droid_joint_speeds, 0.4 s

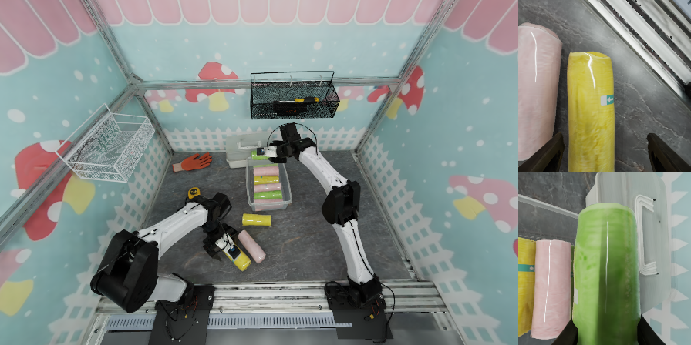R joints 23 143 142 -46 -16 -74, 566 -13 161, 49 51 -71, 80 5 60, 39. L joints -25 85 51 -67 23 112, 149 164 66, -32 -29 -90, -72 70 3, 76. Camera -53 41 797, 62 0 -78, 0 -100 0

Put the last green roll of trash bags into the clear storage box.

[-0.01, 0.10, 0.05, 0.01, 0.00, -0.01, 0.43, -0.15, 0.08, -0.23, 0.38, 0.01, -0.18, 0.22]
